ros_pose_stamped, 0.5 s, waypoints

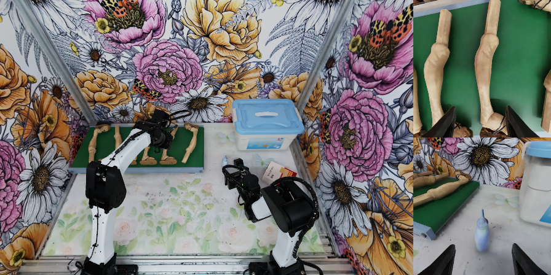R 401 -166 90, 93 32 -21, 33 -95 1, 65. L 518 156 127, 46 2 -89, -14 -99 -10, 58. Camera -104 -49 901, 65 -1 -76, -1 -100 0
right_pose: {position: {x: 0.4013, y: -0.1665, z: 0.0897}, orientation: {x: -0.765, y: -0.131, z: -0.622, w: 0.100}}
right_gripper: {position: 0.0652}
left_pose: {position: {x: 0.5176, y: 0.1557, z: 0.1268}, orientation: {x: -0.968, y: 0.081, z: -0.237, w: 0.030}}
left_gripper: {position: 0.0580}

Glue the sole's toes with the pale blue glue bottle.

right_pose: {position: {x: 0.3828, y: -0.1725, z: 0.1129}, orientation: {x: -0.767, y: -0.134, z: -0.619, w: 0.100}}
right_gripper: {position: 0.0704}
left_pose: {position: {x: 0.3574, y: 0.1741, z: 0.1397}, orientation: {x: -0.970, y: 0.070, z: -0.228, w: 0.040}}
left_gripper: {position: 0.0650}
